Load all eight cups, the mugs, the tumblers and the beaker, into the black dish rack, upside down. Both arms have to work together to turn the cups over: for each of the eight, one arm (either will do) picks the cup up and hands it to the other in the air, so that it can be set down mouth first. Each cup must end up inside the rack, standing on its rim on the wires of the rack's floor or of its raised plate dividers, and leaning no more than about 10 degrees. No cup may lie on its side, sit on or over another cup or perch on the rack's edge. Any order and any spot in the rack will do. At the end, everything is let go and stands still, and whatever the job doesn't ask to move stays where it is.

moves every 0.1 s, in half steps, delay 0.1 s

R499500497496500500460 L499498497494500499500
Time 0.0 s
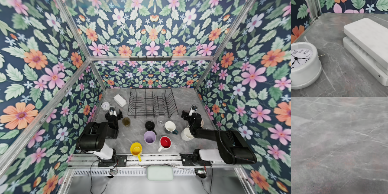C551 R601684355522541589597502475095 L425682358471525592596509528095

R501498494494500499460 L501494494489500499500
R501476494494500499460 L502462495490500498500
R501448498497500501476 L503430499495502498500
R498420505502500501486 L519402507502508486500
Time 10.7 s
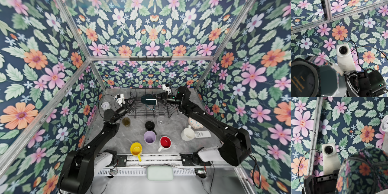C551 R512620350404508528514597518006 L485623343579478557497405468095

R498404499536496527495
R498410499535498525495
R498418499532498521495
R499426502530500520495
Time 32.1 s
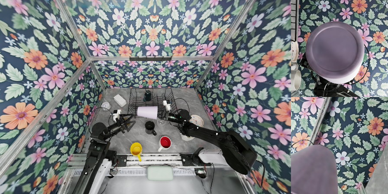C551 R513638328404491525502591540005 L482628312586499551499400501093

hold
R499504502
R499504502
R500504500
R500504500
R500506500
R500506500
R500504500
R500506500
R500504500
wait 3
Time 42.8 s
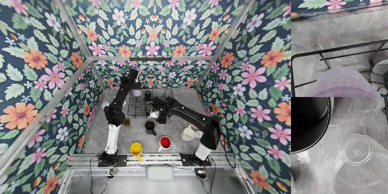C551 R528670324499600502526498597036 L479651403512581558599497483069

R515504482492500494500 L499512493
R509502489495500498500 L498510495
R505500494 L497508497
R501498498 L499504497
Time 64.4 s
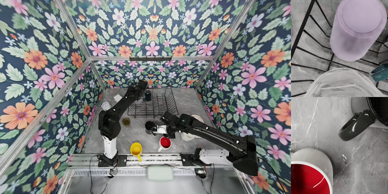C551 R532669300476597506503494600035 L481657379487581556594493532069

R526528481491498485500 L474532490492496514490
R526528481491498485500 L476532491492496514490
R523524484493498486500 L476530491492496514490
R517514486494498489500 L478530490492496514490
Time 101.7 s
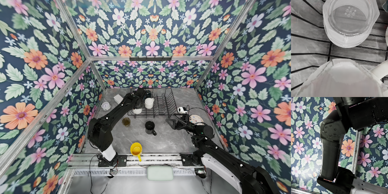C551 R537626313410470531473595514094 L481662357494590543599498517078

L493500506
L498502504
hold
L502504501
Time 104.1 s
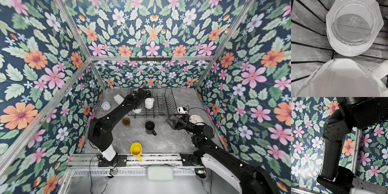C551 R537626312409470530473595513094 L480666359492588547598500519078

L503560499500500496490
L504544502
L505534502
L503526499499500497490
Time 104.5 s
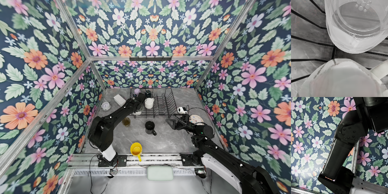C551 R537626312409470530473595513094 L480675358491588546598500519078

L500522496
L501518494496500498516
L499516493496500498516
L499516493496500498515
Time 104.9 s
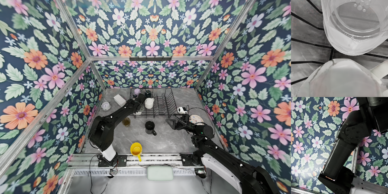C551 R537626312409470530473595513094 L480676359493587548598498519092

L495518487493500501500
L491520481490500502500
L491522481489500504500
L487506470487500505500
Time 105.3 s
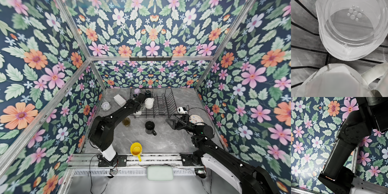C551 R537626312409470530473595513094 L481675360493587549598497519093

L483490459484498506500
L488460455484500506500
L497428454489502504500
L504404462
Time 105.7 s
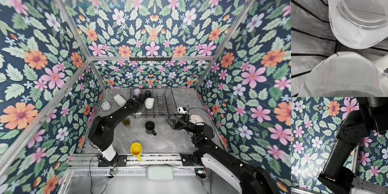C551 R537626312409470530473595513094 L479674356490590543598502520093

L486408449488502497500
L462424434479500497500
L454444428473500496500
L438468423467500496500
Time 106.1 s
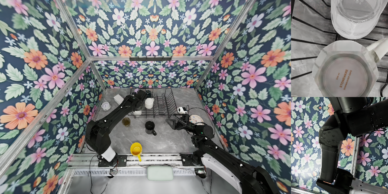C551 R537626312409470530473595513094 L478661350492591540598500519093

L432486423463500494500
L435496426463502494500
L436510424463504494500
L435522420461504493500
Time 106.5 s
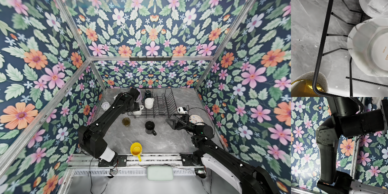C551 R537626313409470530473595513094 L468659343494596527597500523093

L437530421460504495500
L442534430463504494460
L450534440468504494460
L459534446470504493465
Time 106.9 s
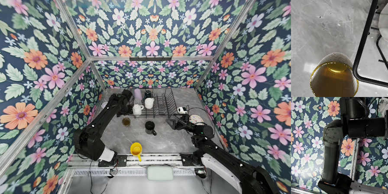C551 R537626313409470530473595513094 L457664335495599512597502526054

L466526454475504493485
L477518459481504493492
L484518464483504494500
L489518466486502496500
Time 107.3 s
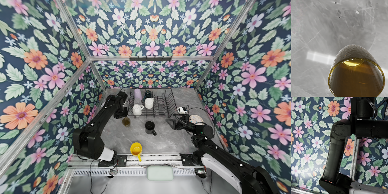C551 R537626313409470530473595513094 L452668332496600505596503527039

L491516472488502497500
L494516475488502497500
L494514480491500496500
L492516479491500496500
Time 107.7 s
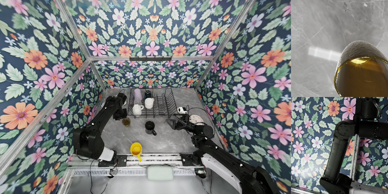C551 R537626313409470530473595513094 L451671330496600501596504527039

L492518479490500498500
L496512480490502498500
L499506484493502497500
L499504484493502497500
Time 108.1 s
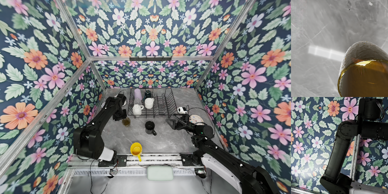C551 R537626313409470530473595513094 L450672330496600500596504528039

L499504482493502497500
L499504482493502497500
L498504479490502498500
L499502482493502497500
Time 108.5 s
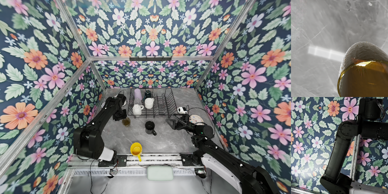C551 R537626313409470530473595513094 L450673330496600500596504527039

L500500485494502499500
L499500488
L499498493
L500498496
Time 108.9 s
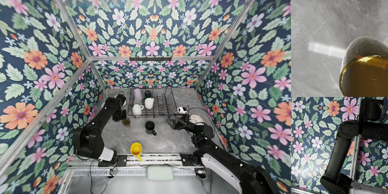C551 R537626313409470530473595513094 L450673328497600497596504526039

hold
hold
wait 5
L501514507503498499500
L501528512505498498500
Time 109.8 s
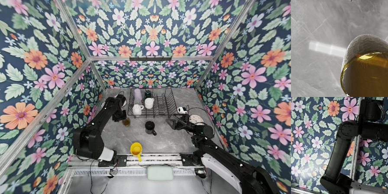C551 R537626313409470530473595513094 L450673328497600497596504526039

L503550512
L503562517507500499500
L503562517507498499500
L504556520505498498500
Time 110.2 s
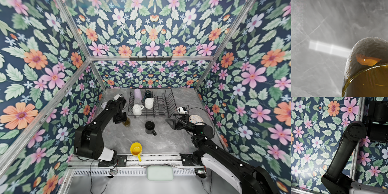C551 R537626313409470530473595513094 L449682326497600496596504526039

L502544519
L503538517
L502532510500500500483
L501526507498500499483
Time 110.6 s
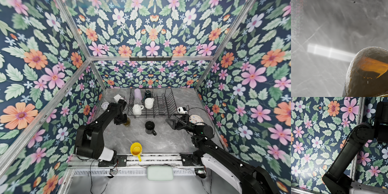C551 R537626313409470530473595513094 L449686327497600498596504526031

L501520507498498499469
L501516507498498499477
L502514505497498501494
L502514505497498501495
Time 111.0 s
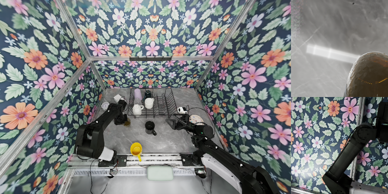C551 R537626313409470530473595513094 L450687327497600498597503526005

L499514506497498501496
L499514506497498501496
R494498504 L500500496496498500496
R490496508500502500500 L500486487493498501496
R482492516 L498462471492498503496
R476492518 L497436459490498502496
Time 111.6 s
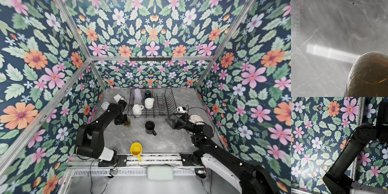C551 R536625313409471530473595513094 L449687326497600497596504526005

R479494517 L499412453
R485496513 L502398452501498498496
R490496508 L504402447
R493496506 L516406450506504492496
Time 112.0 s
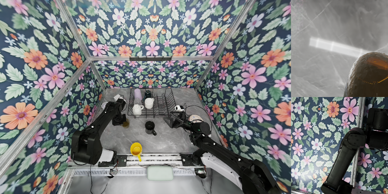C551 R532624315409471530473596512094 L449675320497600495596504527005

R496498505 L527406455510510487496
L536408466515512482496
L548412478521518474496
L559418487525522470496
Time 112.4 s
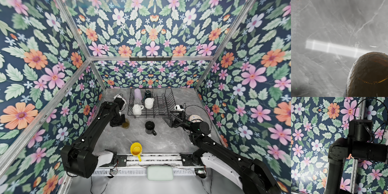C551 R532624316410471531473596512094 L453663315503600502598496522005

L569426499529526465496
L576428511533530462496
L579432521534532460496
L583434531537532458496
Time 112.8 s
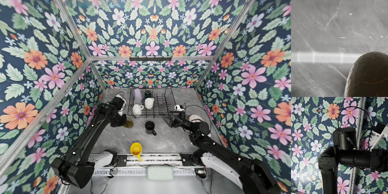C551 R532624316410471532474595514094 L461656313517598510598482511005

L585432535540534457496
L586430537542534456496
L588426538544534456496
L588424538545536455496
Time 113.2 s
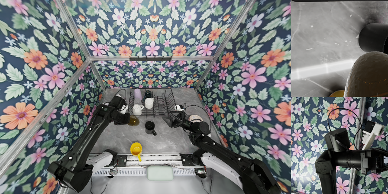C551 R532624316410471532474595514094 L472650317537591519593464493005

L588424538545536455496
L588424538545538455496
L588424534543538454496
L587424531543540454496
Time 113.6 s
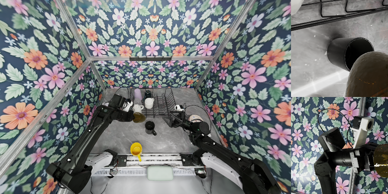C551 R532624316410471532474595514094 L481644320553581524584452477005

L587420531546540453496
L585418530546540453496
L586416528546542453496
L584414528546542453496
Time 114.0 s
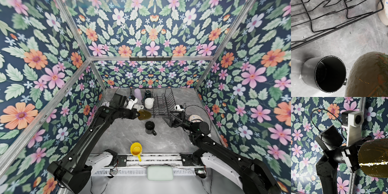C551 R532624316410471532474595514094 L492638324572565525568442456005

L579416525545542455496
L572420520543540458496
L560424514541534464496
L553428509537532466496
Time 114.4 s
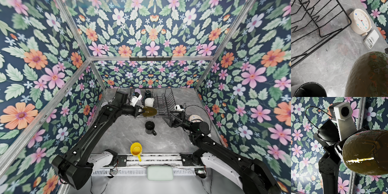C551 R532624316410471532474595514094 L499633328583552521554438442005

L546434506536528470496
L540440505532526473496
L536444503531524475496
L532446502529522476496
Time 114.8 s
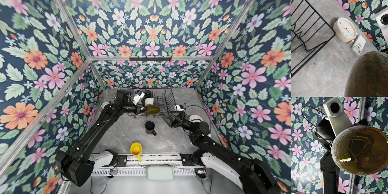C551 R532624316410471532474595514094 L505629329589541517541439433005

L527450499526518481496
L527452499524518482496
L528456502524518482496
L525456503524518482496
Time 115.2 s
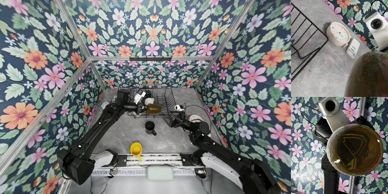C551 R532624316410471532474595514094 L507628330591538515537439430005

L522456501523516484496
L517456497522514486496
L515456496522512486496
L513456495521510488496
